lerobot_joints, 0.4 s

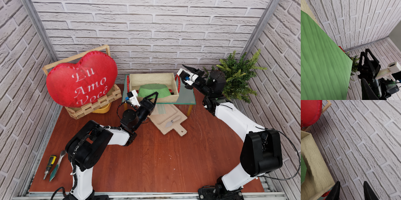R joints 9 91 69 24 -25 -52, 488 -157 349, 83 56 2, 33 -52 79, 36. L joints -37 111 52 75 4 -77, 410 -25 252, 72 -63 27, -35 1 94, 37. Camera -129 61 883, 63 -7 -77, -7 -100 4
{"right_j1.pos": 9.1, "right_j2.pos": 90.6, "right_j3.pos": 69.2, "right_j4.pos": 23.6, "right_j5.pos": -25.3, "right_j6.pos": -51.6, "right_grip.pos": 38, "left_j1.pos": -37.5, "left_j2.pos": 111.1, "left_j3.pos": 52.5, "left_j4.pos": 75.3, "left_j5.pos": 3.5, "left_j6.pos": -77.3, "left_grip.pos": 40}

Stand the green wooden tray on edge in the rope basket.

{"right_j1.pos": 9.1, "right_j2.pos": 90.6, "right_j3.pos": 69.2, "right_j4.pos": 23.6, "right_j5.pos": -25.3, "right_j6.pos": -51.6, "right_grip.pos": 37, "left_j1.pos": -36.8, "left_j2.pos": 111.3, "left_j3.pos": 53.0, "left_j4.pos": 73.6, "left_j5.pos": 4.4, "left_j6.pos": -78.7, "left_grip.pos": 40}
